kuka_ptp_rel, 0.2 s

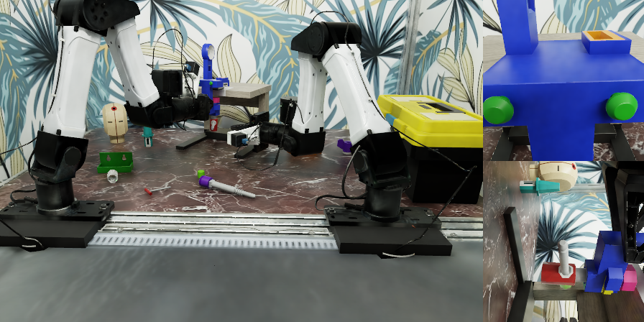R joints 25 129 44 86 -34 -91, 393 -15 91, 51 86 0, 0 0 100, 2. L joints -33 109 38 69 -10 0, 421 69 153, 92 -39 -6, -39 -92 0, 26. Camera -658 -73 354, 95 4 -32, 4 -100 0

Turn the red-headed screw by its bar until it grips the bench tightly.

R: GRIP(1.0)
L: PTP_REL {A1 0.05, A2 0.67, A3 0.37, A4 0.38, A5 0.11, A6 -0.23}
L: GRIP(0.0)
